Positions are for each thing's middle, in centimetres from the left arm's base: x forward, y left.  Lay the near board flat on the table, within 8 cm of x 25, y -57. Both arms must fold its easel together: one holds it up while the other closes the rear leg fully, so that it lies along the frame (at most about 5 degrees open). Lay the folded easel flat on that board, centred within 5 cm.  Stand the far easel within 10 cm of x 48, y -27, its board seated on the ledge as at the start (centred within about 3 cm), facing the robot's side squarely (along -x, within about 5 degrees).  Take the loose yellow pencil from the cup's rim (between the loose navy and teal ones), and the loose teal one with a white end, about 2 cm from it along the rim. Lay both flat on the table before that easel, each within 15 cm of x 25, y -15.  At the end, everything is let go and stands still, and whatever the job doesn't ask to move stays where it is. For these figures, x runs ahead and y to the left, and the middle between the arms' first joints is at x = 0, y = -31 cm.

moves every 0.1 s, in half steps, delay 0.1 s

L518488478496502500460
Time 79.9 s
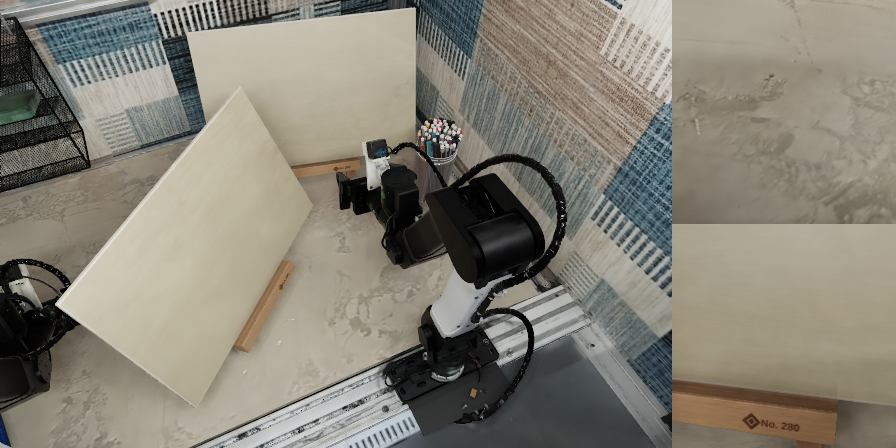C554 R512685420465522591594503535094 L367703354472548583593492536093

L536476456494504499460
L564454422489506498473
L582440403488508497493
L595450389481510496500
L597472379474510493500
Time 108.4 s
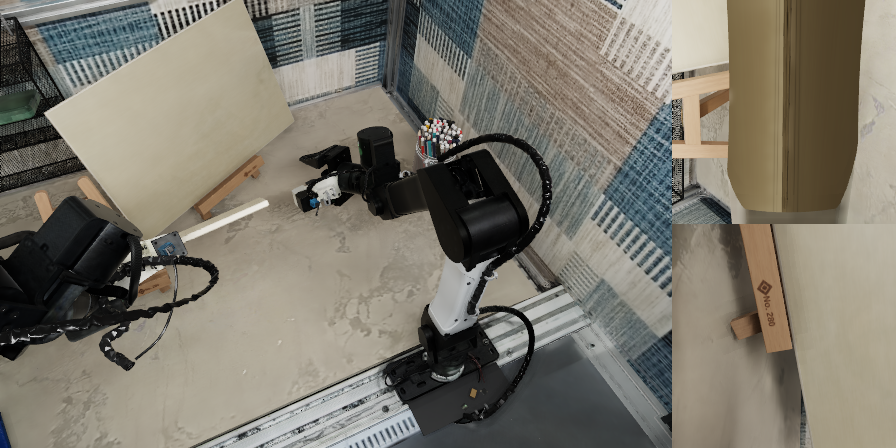C554 R486681416420532551485408535053 L427633327482575563539564434008

R636458438462556524500
R637472433457558525500
R635482432456562527500
R636492430454564530500
R632500428454566533500 L522482506503502490493
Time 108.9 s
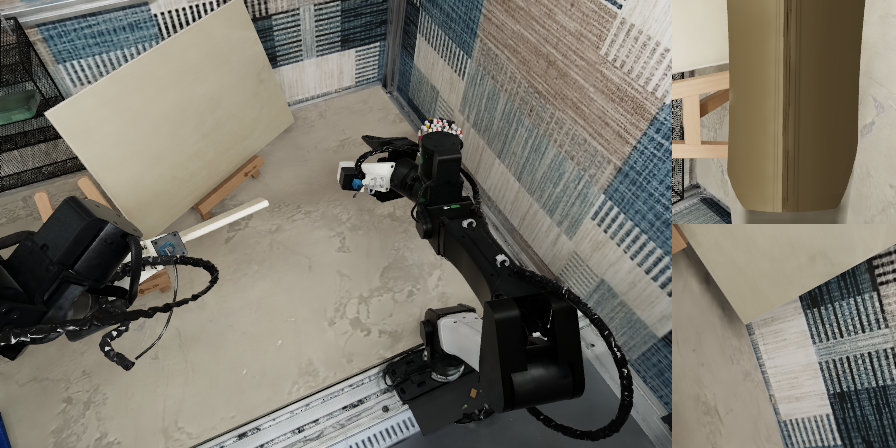C554 R511659406438521575515409538053 L427633327482575563539564434008

R632504428454568537500 L544464513507506481493
R628492428459570541500 L583434525510510464493
R628476428465574542500 L611416532513516452493
R623472425468576541500 L639416545509522447493
R620476425470578542500 L653426553504528447493
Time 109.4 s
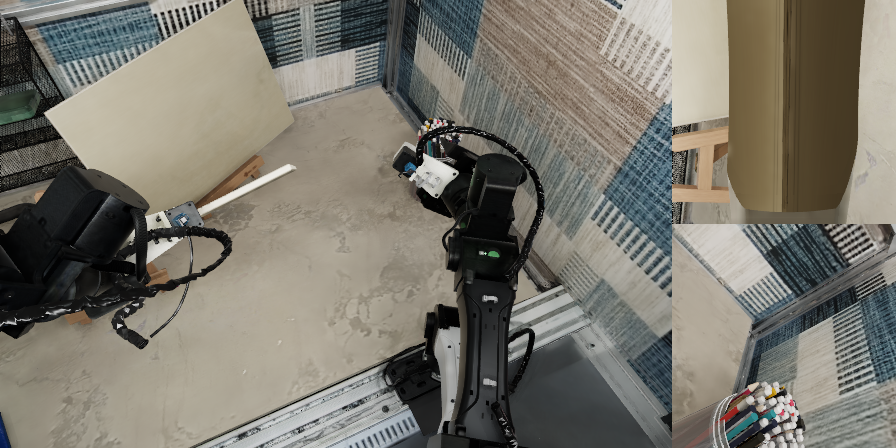C554 R540645392476518595552420528053 L437624330494573568544563436008

R610476426471578543500 L652466573500540458493
R605476428476578544500 L648498588497550470493
R598476431480576544500 L623538598500560488493
R602478433482576545500 L602552606508564498493
R600480435486574546500 L593558613519570500493
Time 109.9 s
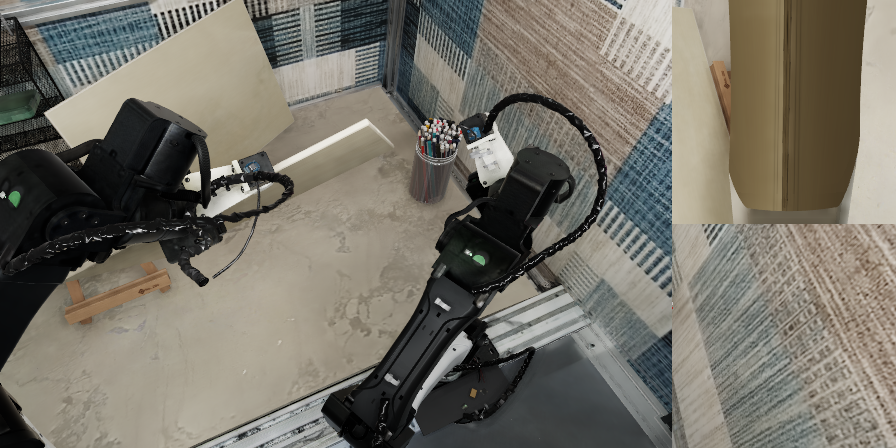C554 R565629376531523592574433492053 L462622345521575563542552425008

R596474434491570546500 L596558615527574498493
R577482446496556542500 L602550621535574493493
R564488457498544538500 L608542622541576490493
R537508481498522529500 L600532617547574489493
R520518494498508522500 L591524609551574489493
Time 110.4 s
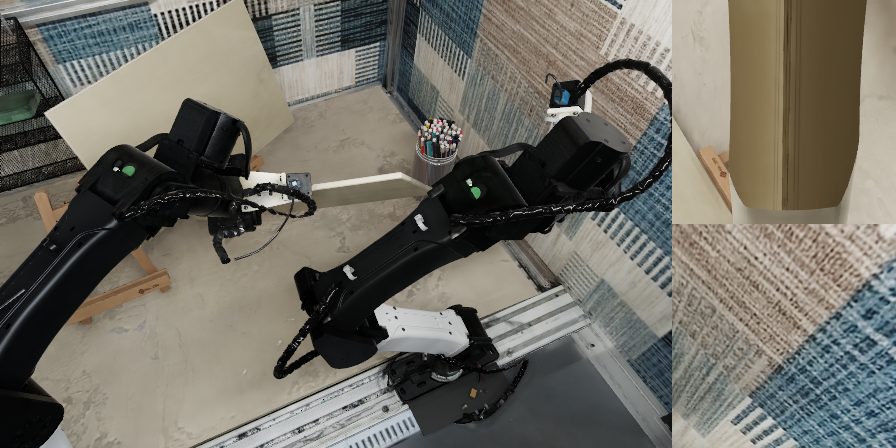C554 R586617360569536562570448452053 L474644367536575555506556418008

R508526502500500516500 L573522600552572492493
R506520506500498512500 L559522592554570495493
R506516509499496509500 L545528584555570498493
R506514509499494509500 L534536575556568501493
R506514509500496507500 L529548557558568498493
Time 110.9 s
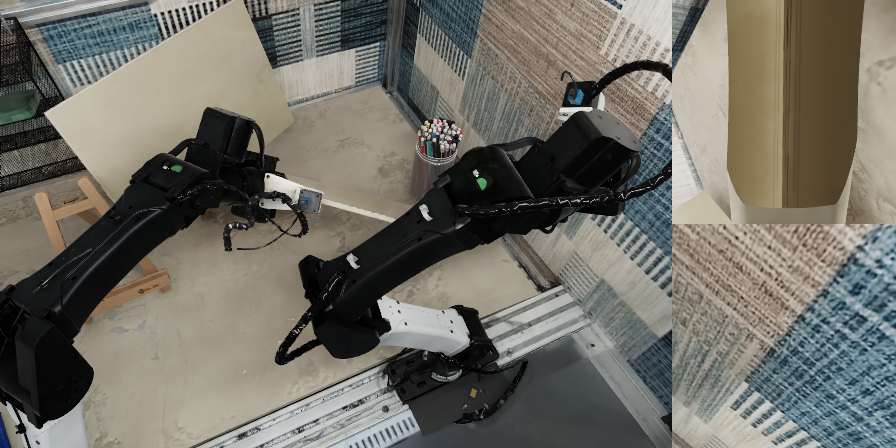C554 R587618359570540560571452449053 L481660384551568553476570432008

R506510509500494504500 L520558545559566496494
R503506507 L532574498559562484493
R502504504 L549580457554558472493
R503506502 L570562430544552466493
R504504500 L588532413529548464493
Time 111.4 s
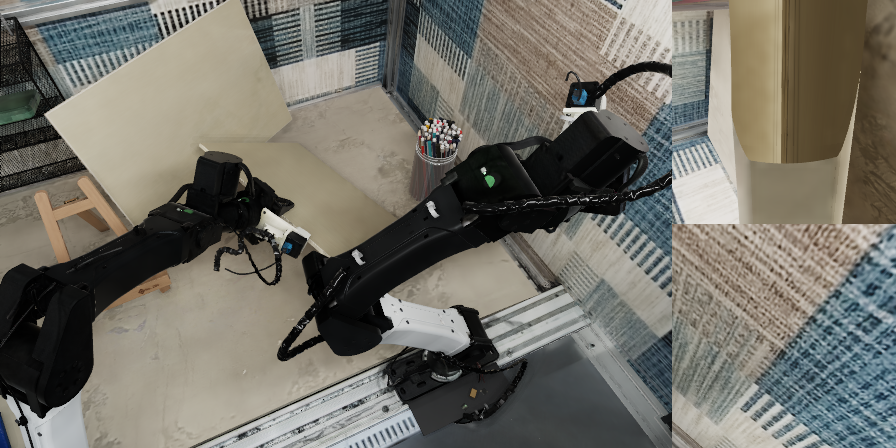C554 R587620360567541561574454450053 L480681389562554556461584463008

L578506426517542475493
L561490441511536481493
L540482461508530486493
L523480474507524488493
L519480481507520488493
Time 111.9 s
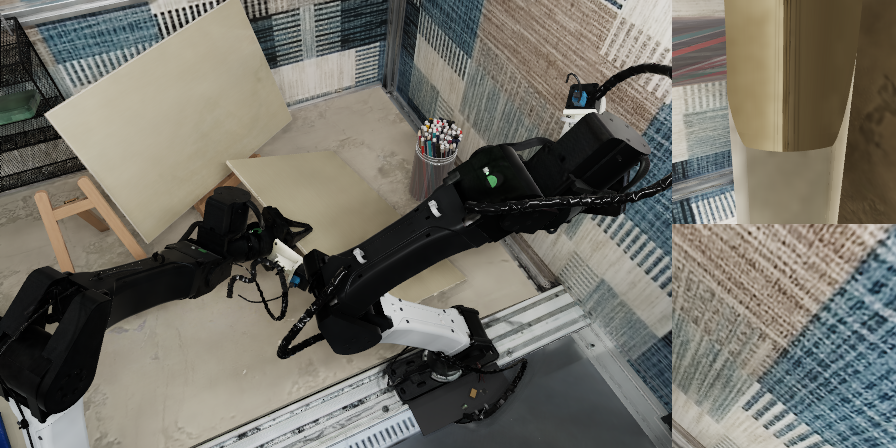C554 R588620360567542561574454451053 L488686381573545552464589473008

L519480481507520488493
L518478483507518488493
L517478484506516490493
L515476490506514490493
L510478495505510491493
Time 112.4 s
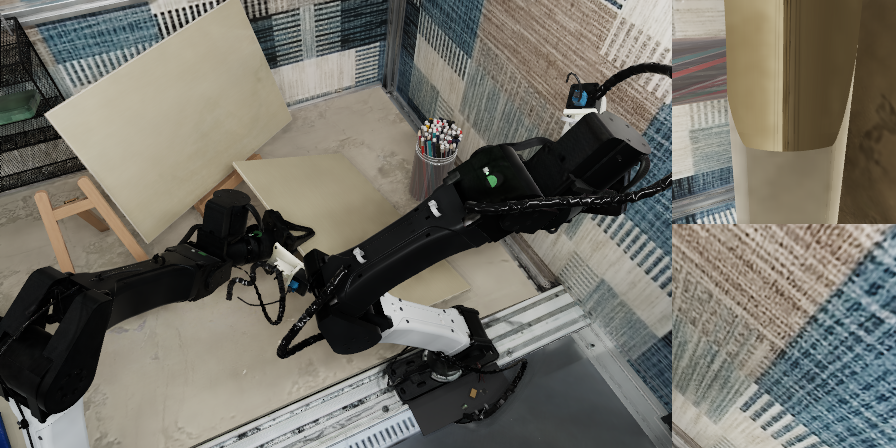C554 R588620360567542561574454451053 L489686379576544548464590475008

L508482498506506494493
L502488501
L498494503
L496498502
L496498502
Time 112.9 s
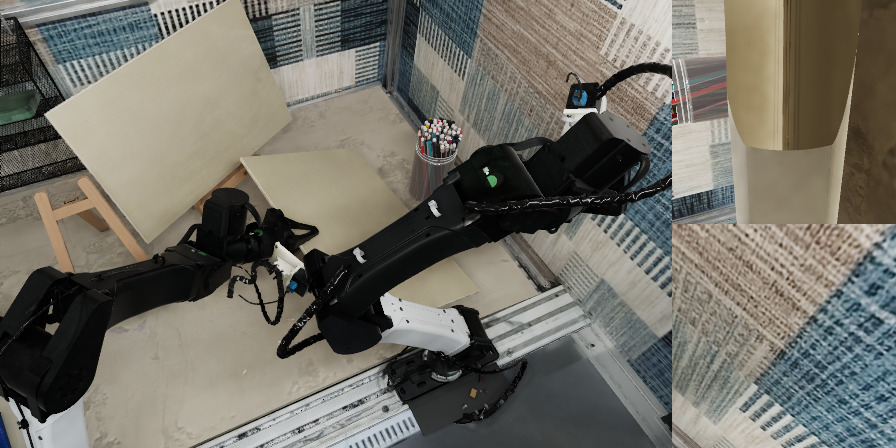C554 R588620360567542561574454451053 L491684378580539546467592479008

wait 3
L507506504
L514512508
L528526512500502500493
L537538520
L535552519
L530554511502502497493
L512548503498500503520
L497556493491500511520
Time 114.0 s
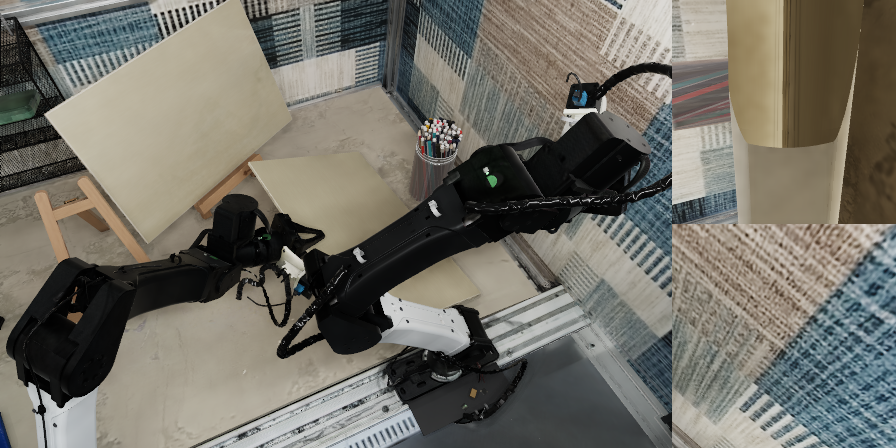C554 R588620360567542561574454451053 L494690380580539545467592480008

L486568484484500523525
L476588478476498532510
L472604473470498538514
L467610473467496543509
L464612474467496543505
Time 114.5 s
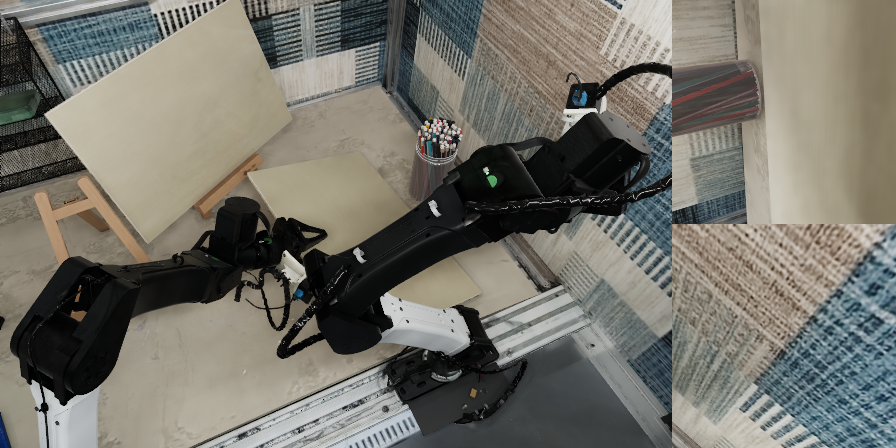C554 R588620360567542561574454451053 L493694380579543544461590481042

L464614474467494543500
L458608470468494537500
L454602465469494532500
L449590460472496527500
L443584456474496524500
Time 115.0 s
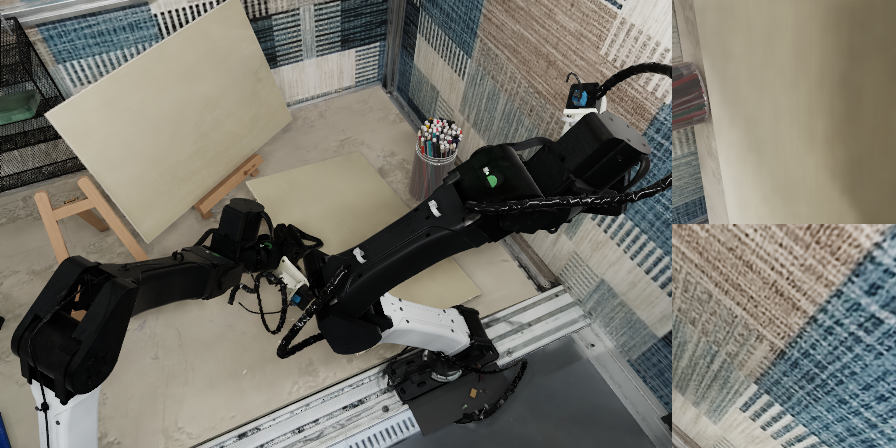C554 R588620360567542561574454451053 L490700378573554541451584477045

L433560448475494522500
L431528444477496519500
L441496450482496515500
L452480457484498511500
L465504458481500512500
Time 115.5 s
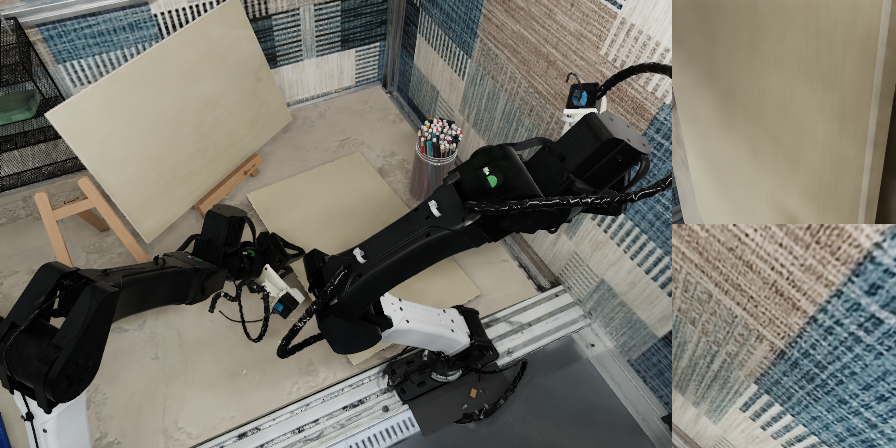C554 R588620360567542561574454451053 L481700375570558542448581475045

L471548452472500516500
L476582448465500519500
L477588449464500518500
L477586449464500518500
L478584452464498518500
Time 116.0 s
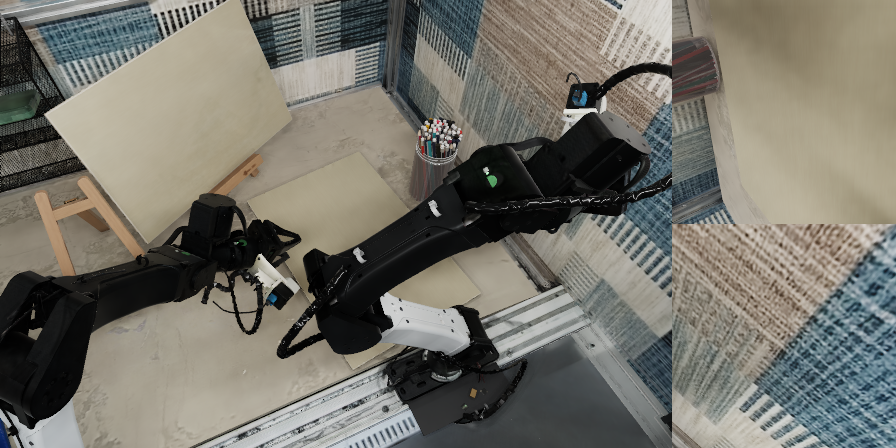C554 R588620360567542561574454451053 L480692376571554545449584479045

L479580454466498517500
L482566464471498513500
L485554470477498512500
L489542479482498510500
L490528485487498506500
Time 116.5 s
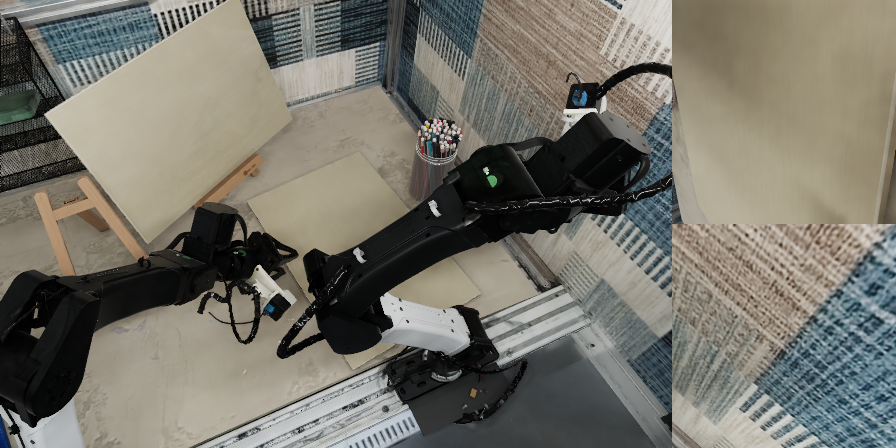C554 R588620360567542561574454451053 L478699371569561539446579472045

L494516491492498505500
L498506496
hold
hold
L501496503
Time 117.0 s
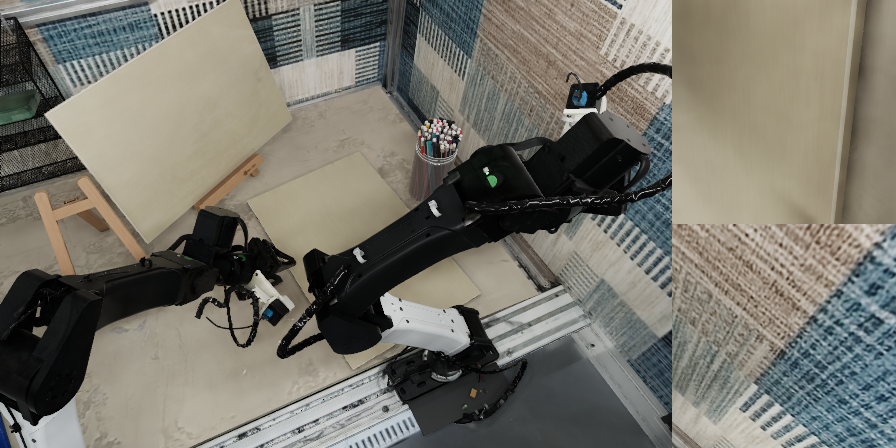C554 R588620360567542561574454451053 L477703369566566536443575466045

L501496503
L501496503
L501496503
L501496503
L503496502
L502496501
L501496503
L501496503
L502496501
R470506515498486499489 L479474496490492489460
R443512529498472496489 L455452489479482480460
R398520545497448493493 L418410476463466464477
R369526549498432492500 L392372462451456449500
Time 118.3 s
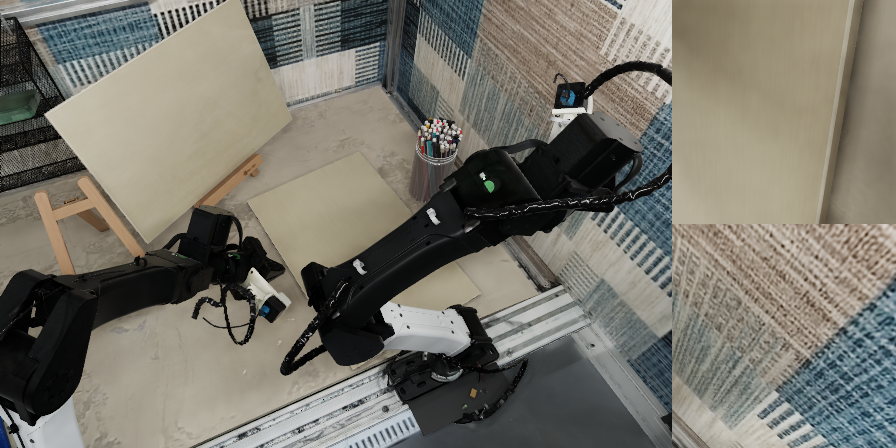C554 R585621362563542565577453456043 L475703369566566536446575461002

R365528542500424493500 L384348453445450441500
R374530534500426496500 L386348445439448435500
R386528527502430497500 L392366432434450432500
R380526528503424495500 L395378427429450429500
R375520525508426495500 L396378428430450427500
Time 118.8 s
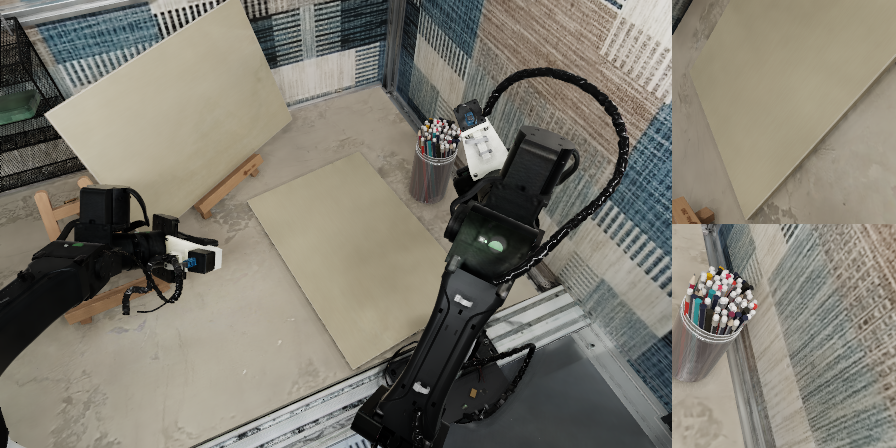C554 R552629373509541591585449515042 L445674366570553547498568427000

R381514523510434495500 L400372430435448426500
R382510524515446495500 L402360434441448424500
R388504530516458496500 L405356433445446425500
R367504530518458494500 L407356434448446424500
R353502530518458494500 L409362433449446422500
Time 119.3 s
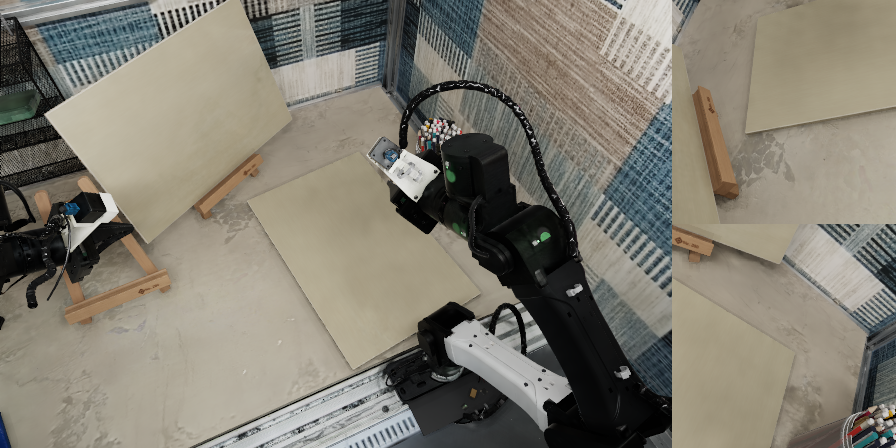C554 R520637374456542579556443561042 L418651358567542561554530421000

R346504526520462494500 L412368433453444420500
R340498520525462494500 L414372434454442421500
R337496511526462495500 L434390439464452429500
R333492506530462497500 L452404448470462437500
R330490502531464500500 L485444463480480455500
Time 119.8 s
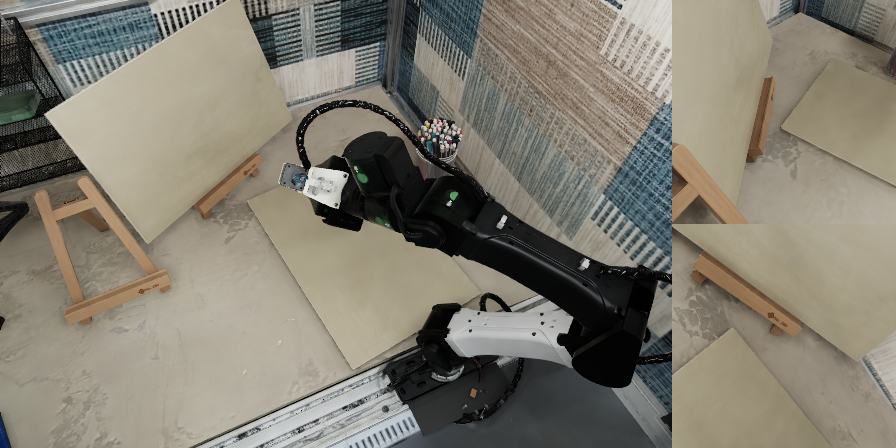C554 R487645375437546563525435572042 L395627349552534579586484451000

R330492499531464500500 L505474477486494468500
R329488497531464503500 L516492486493502481500
R325480495532464505500 L515490490497504489500
R321466494534462509500 L513486494501504494500
R317464489535460512500 L513482494505504496500
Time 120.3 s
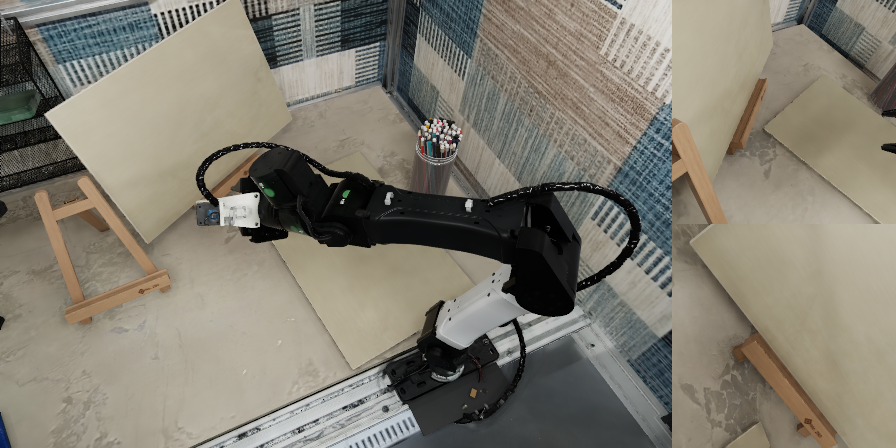C554 R454657374428548551498426567042 L393624346550533580585466460000

R316468487535458512500 L510482495505504499500
R315478481533458511500 L508486495504502500500
R316482480535458512500 L507490497
R316486475535458512500 L504496498
R343486477530464511500 L502496497
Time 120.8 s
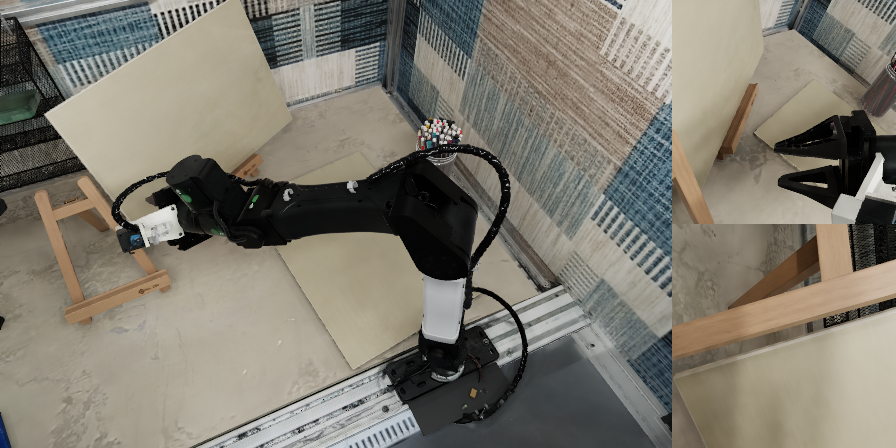C554 R423662373419542540483417553042 L394622346552531579584465459000

R369484477528468512500
R421474480519478511500
R457468486513486510500
R479468488508492510500
R483468490504496509500
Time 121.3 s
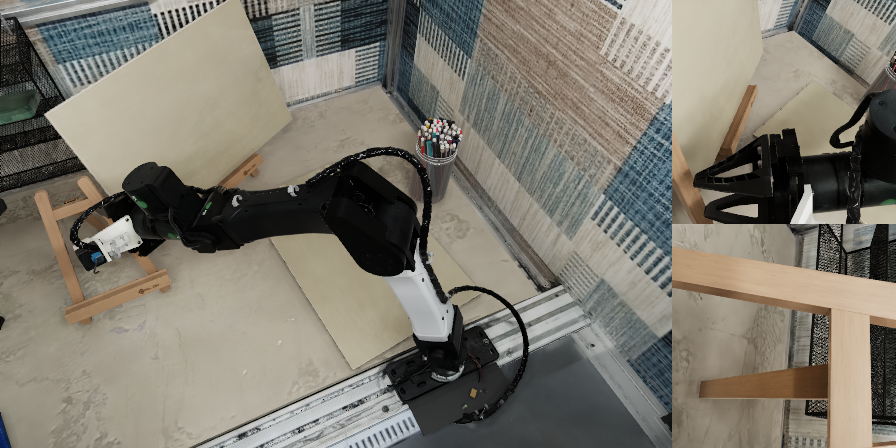C554 R401665371412537530476411538042 L394622345552531580584466458000

R485472491504496509500
R485472491502498508500
R486478492502498508500
R490488494
R497500498
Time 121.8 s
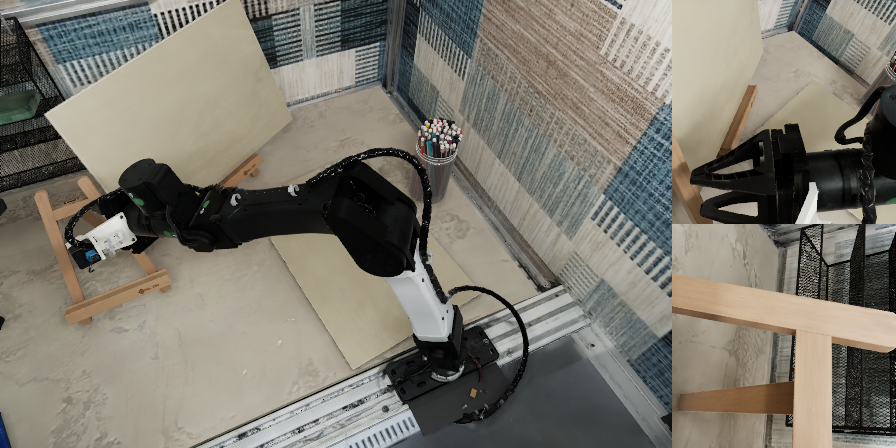C554 R400661370410532529479409536042 L394622345552531580584466458000

R499508502
R499508502
R501506503
hold
hold
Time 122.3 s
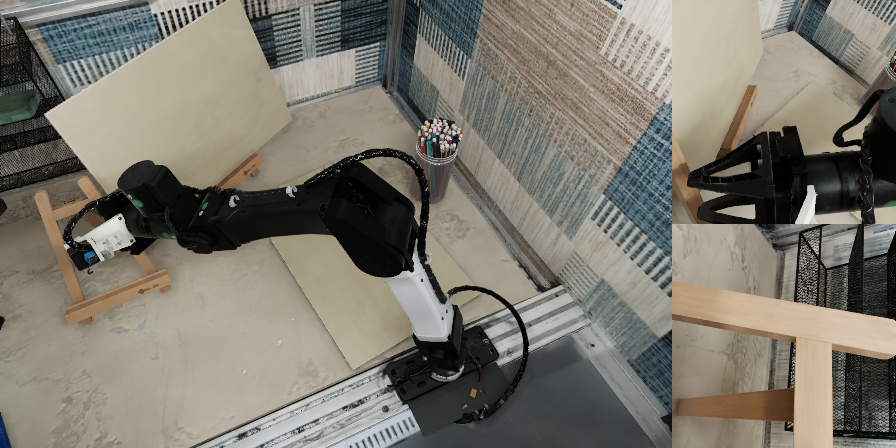C554 R399661369410532529479409535042 L394622345552531580584466458000

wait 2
R490500505
R477500512
R459502517
R455510520498502496500
R461518518497504493500
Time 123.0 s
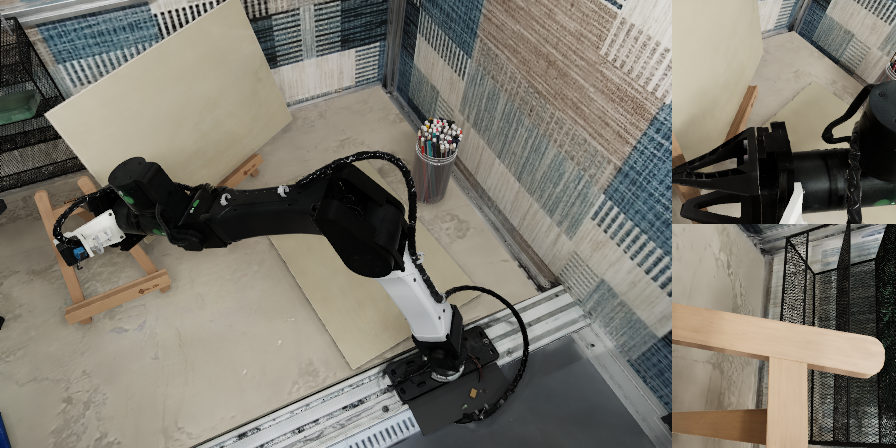C554 R395659371409530529481408535042 L394622345552531580584466458000

R471524517498504492500
R479524515498504492500
R483524516498504492500
R486522515497504493500
R489520514497504493500
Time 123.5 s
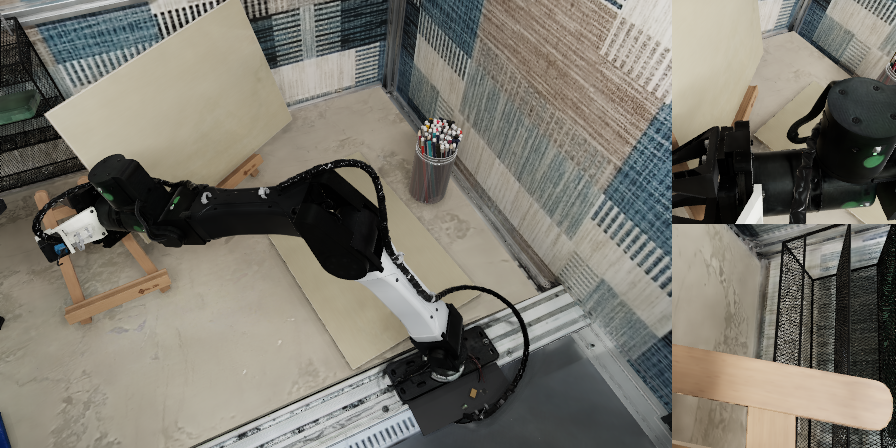C554 R387660373409530529481408535042 L394622345552531580584466458000

R490520513497504493500
R490520513499504495500
R491522515499504495500
R494522513497504493500
R500520512497504493500
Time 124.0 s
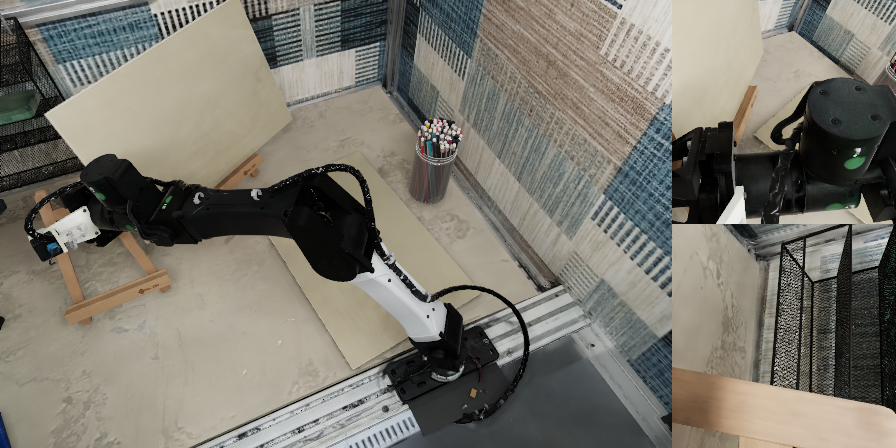C554 R384661374409530529481408535042 L394622345552531580584466458000

R504516509499504495465
R505514510499504495465
R505512510499504495483
R504506509499502497490
R503506507499502497490
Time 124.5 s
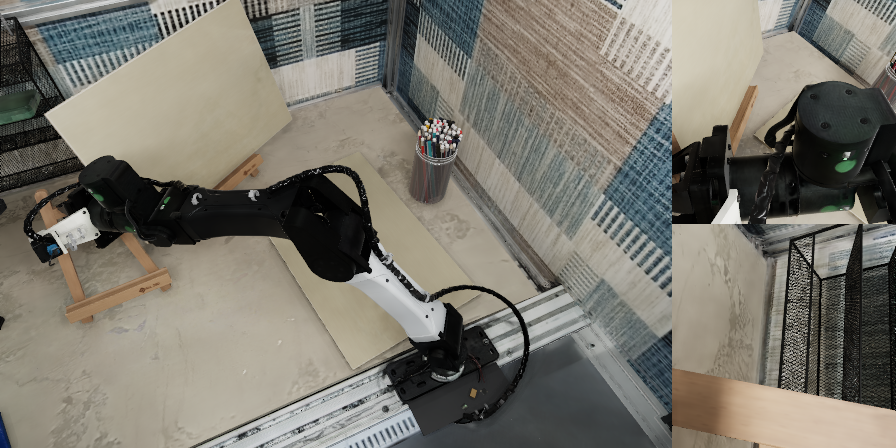C554 R384663374410532529480409535018 L394622345552531580584466458000

R502506504499502497490
R502504504
R502504501
R502506501
R502504501
R502504501
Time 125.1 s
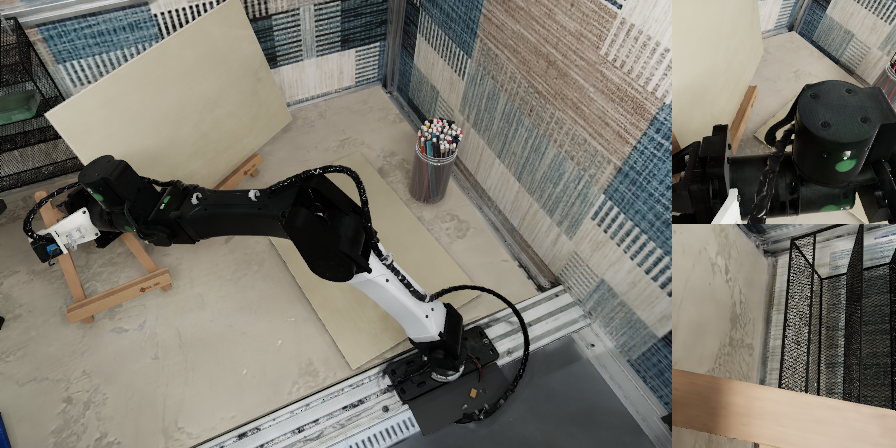C554 R384663374410532530479409535018 L394622345552531580584466458000

R502504501
R502504501
R502504501
R502504501
R502504501
R502504501
R502504501
R502504501
R502504501
R500504500
R500504500
R502504501
R502504501
hold
R500504500
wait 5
R504490493
R507478485
R531456460496490507490
R556434438495482516490
R602418417495470527490
R626402404496460537490
R637386401500454549490 L521518522497514498500
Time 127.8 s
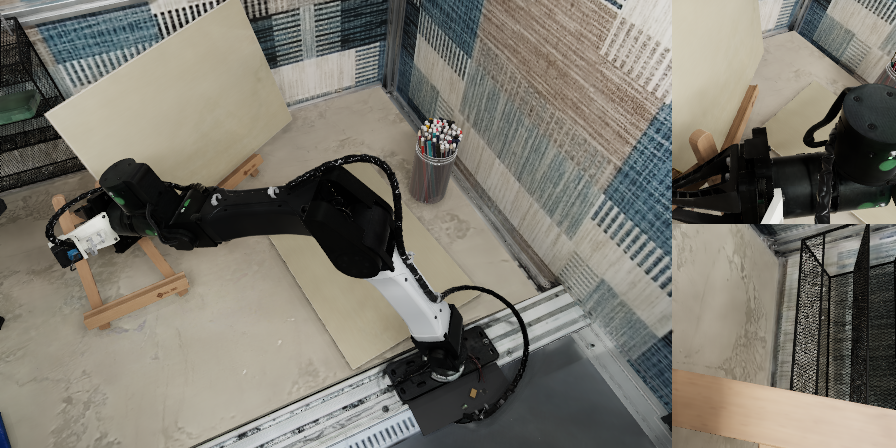C554 R392663371410533528478410536018 L394622345552531580584466458000

R639368406506454560490 L544538543493528496500
R642354416511456567490 L579568578488546493500
R645338422516460573490 L600588601485558491500
R651324425525462578490 L614598609486560492500
R655318426530466581490 L614596609491558492500
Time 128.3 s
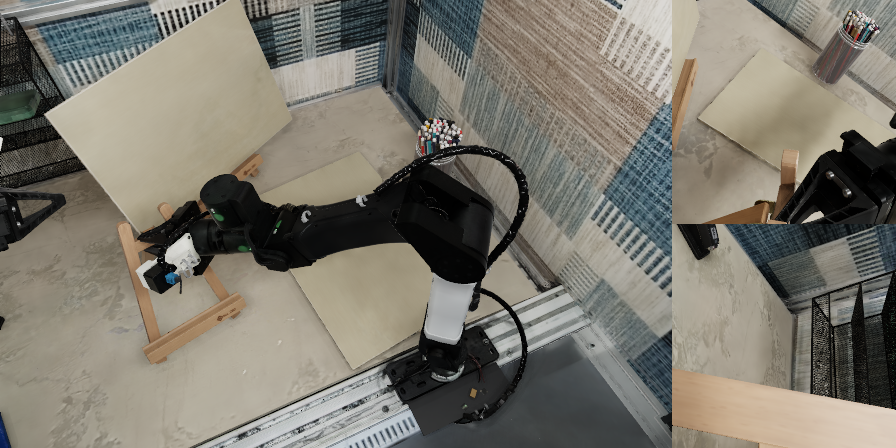C554 R426659355402521506483409536018 L408635358573534560569456442000

R637328433532470575490 L597570582500546496500
R618346441531474568490 L580548560506536494500
R575372454527480556490 L546512528510522495500
R545400464522484544490 L522488513512512496500
R525418471519488535490 L509472505512506496500
